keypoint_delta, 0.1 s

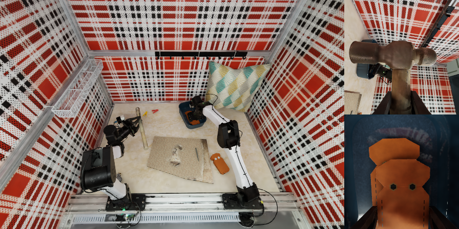R 179 860 687, -10 93 36, 96 -1 29, 64. L -188 661 516, 64 -2 77, -7 -100 4, 21. Camera 884, 1 76 64, 100 -1 0

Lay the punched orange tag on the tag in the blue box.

R495498506498494511487495510 L500500500502521499499478501
